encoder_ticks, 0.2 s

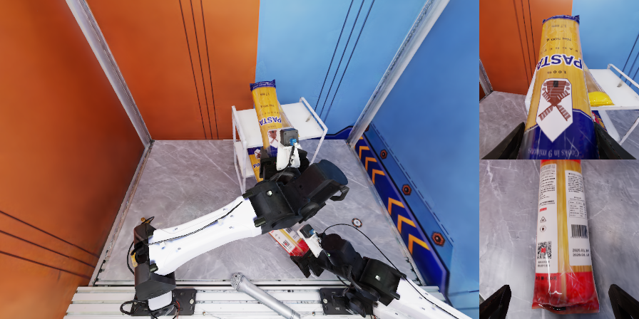R joints 48 29 14 -33 5 6, 148 -164 65, 52 44 -73, 64 -77 -1, 96. L joints -70 105 113 -35 -76 -29, 298 -38 415, 98 15 -12, 15 -99 4, 65. Camera -54 57 792, 65 0 -76, 0 -100 -1
2592,2373,2202,1674,2100,2117,96,1248,3244,3332,1647,1186,1714,65

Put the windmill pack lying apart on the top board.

2592,2373,2202,1674,2100,2117,97,1264,3266,3326,1670,1156,1750,24
